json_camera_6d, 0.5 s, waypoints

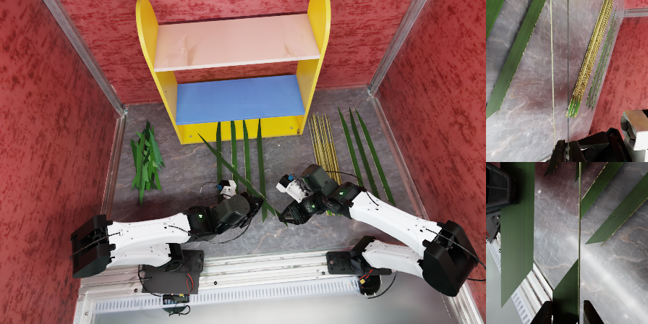R 134 175 888, -65 43 62, 57 -26 78, 21. L 52 126 878, 65 -21 73, 41 -71 -57, 2. Camera 968, -2 -48 -88
{"right": {"position": [0.134, 0.175, 0.888], "rotation": [-0.499, -0.863, 0.080, 0.572, -0.259, 0.778], "gripper": 0.021}, "left": {"position": [0.052, 0.126, 0.878], "rotation": [-0.637, -0.675, 0.371, 0.413, -0.706, -0.575], "gripper": 0.002}}

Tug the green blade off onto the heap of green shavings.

{"right": {"position": [0.134, 0.174, 0.888], "rotation": [-0.498, -0.864, 0.080, 0.575, -0.260, 0.776], "gripper": 0.000}, "left": {"position": [0.039, 0.135, 0.878], "rotation": [-0.643, -0.688, 0.336, 0.461, -0.698, -0.548], "gripper": 0.000}}
